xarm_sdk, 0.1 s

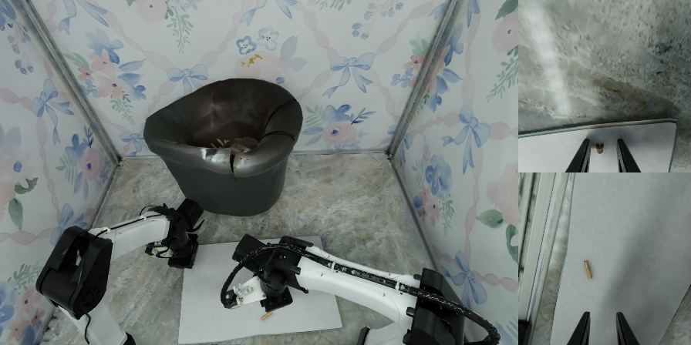R 133 -56 129, 6 19 -98, 94 33 12, 24. L 272 183 19, 0 -1 -100, 100 -10 0, 25. Camera -115 -73 876, 66 3 -75, 0 -100 -4
right.set_servo_cartesian([132.7, -56.2, 128.8, 173.1, -9.2, 110.7])
right.set_gripper_position(221)
left.set_servo_cartesian([272.4, 182.6, 19.2, 179.7, 0.5, 84.4])
left.set_gripper_position(226)

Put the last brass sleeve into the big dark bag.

right.set_servo_cartesian([121.1, -59.8, 86.6, 177.2, -3.1, 117.5])
right.set_gripper_position(229)
left.set_servo_cartesian([269.5, 185.3, 16.2, 179.9, -0.1, 83.5])
left.set_gripper_position(227)
